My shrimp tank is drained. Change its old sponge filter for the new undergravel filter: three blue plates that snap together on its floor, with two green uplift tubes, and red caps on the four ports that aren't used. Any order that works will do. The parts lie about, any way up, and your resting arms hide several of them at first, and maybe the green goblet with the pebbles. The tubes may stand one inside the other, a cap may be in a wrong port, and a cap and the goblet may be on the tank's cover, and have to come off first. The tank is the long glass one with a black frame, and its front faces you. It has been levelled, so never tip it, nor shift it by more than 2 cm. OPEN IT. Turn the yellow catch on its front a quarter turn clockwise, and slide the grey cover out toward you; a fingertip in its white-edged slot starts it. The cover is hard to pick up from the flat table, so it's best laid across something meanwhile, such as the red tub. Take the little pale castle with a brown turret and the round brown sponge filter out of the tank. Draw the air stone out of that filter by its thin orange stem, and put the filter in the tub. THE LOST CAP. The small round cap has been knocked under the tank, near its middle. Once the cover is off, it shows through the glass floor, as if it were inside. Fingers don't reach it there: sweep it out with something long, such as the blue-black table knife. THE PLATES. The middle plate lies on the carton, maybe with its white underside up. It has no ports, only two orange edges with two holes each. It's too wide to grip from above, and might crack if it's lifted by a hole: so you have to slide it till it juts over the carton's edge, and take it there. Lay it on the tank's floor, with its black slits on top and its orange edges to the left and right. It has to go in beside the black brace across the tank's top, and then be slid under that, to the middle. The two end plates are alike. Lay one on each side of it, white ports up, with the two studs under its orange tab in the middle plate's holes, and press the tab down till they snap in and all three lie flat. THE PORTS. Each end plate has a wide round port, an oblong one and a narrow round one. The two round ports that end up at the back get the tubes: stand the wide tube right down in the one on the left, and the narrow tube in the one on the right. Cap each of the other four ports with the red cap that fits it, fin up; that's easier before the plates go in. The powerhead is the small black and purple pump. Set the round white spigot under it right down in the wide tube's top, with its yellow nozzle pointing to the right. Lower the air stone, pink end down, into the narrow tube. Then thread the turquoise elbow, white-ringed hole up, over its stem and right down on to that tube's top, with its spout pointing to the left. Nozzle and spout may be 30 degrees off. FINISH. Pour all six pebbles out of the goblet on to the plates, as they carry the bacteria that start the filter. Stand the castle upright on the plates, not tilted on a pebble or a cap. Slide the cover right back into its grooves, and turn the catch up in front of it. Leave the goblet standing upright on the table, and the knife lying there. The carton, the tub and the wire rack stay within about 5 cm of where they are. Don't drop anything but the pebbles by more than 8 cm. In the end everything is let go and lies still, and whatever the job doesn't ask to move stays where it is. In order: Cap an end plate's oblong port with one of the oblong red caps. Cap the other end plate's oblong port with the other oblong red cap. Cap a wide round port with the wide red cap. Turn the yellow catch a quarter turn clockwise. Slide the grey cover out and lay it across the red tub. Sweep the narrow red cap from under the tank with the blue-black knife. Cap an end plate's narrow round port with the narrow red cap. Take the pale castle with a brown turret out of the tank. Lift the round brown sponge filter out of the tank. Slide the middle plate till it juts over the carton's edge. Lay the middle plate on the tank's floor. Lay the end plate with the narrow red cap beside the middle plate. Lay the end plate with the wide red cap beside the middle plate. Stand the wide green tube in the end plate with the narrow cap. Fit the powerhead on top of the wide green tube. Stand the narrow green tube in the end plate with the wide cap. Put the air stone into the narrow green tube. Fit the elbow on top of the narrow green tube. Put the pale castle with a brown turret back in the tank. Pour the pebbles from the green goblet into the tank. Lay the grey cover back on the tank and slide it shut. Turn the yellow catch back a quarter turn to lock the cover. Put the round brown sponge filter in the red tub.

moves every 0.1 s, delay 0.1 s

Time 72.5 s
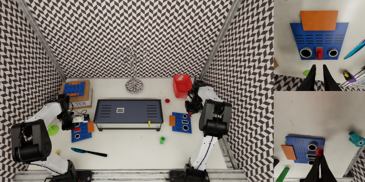C550 R587709374499600497600502502005 L401708349495600500530501405016

R492487491505442499500
R492487491505441499500
R492487492505441499500
R492488491505441499500
R492488491505442499500
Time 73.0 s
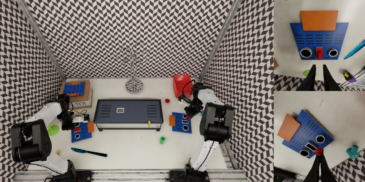C550 R584708369499600497578503563005 L401708349495600500530501405016

R491489490505442499500
R492490493505448499500
R493492495505453498500
R495504498504467499500
R496514499503479499500
